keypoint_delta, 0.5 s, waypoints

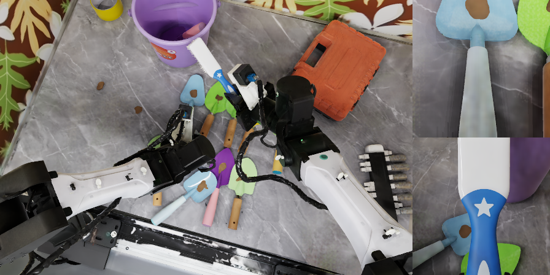R 60 606 244, -61 50 62, 71 0 71, 22. L -58 732 177, 11 74 66, 98 1 -18, 46. Camera 756, 0 98 22, 100 0 0

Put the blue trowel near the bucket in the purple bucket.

R500500500517501516486501485 L501507503500504496491503496
